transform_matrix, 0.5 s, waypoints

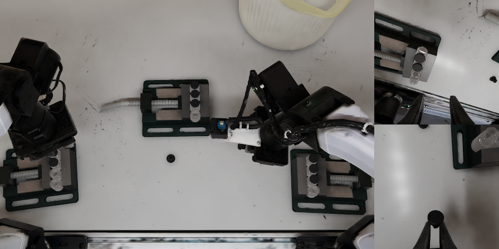R 203 -117 71, 5 32 -95, 100 -8 3, 10. L 186 242 131, -5 -7 -100, 44 -89 4, 32. Camera -34 3 878, 33 1 -94, 0 -100 -1
right matrix: 0.069 0.996 0.050 0.203 0.945 -0.082 0.318 -0.117 0.321 0.025 -0.947 0.071; gripper: 0.010
left matrix: 0.894 0.444 -0.052 0.186 0.440 -0.895 -0.072 0.242 -0.079 0.042 -0.996 0.131; gripper: 0.032

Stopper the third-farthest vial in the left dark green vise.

right matrix: 0.294 0.913 0.284 0.176 0.698 -0.408 0.588 -0.007 0.653 0.025 -0.757 0.112; gripper: 0.000
left matrix: 0.559 0.785 -0.269 0.179 0.676 -0.619 -0.401 0.118 -0.481 0.042 -0.876 0.151; gripper: 0.033
